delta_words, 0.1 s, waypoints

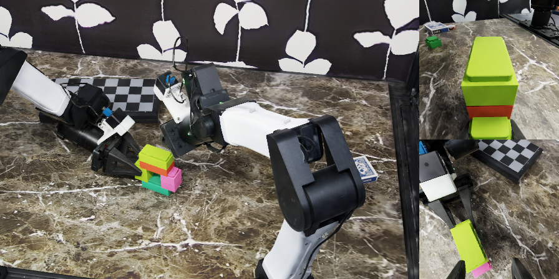R -72 786 881, -46 68 57, 78 0 63, 43. L -149 893 905, 87 25 -43, -44 -1 -90, 31. Camera 937, 0 67 74, 100 0 0

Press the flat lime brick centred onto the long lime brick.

R right 47 down 13 away 28 tipaway 1 cw 24 tipleft 1 close 1 L right 1 tipaway 0 close 31
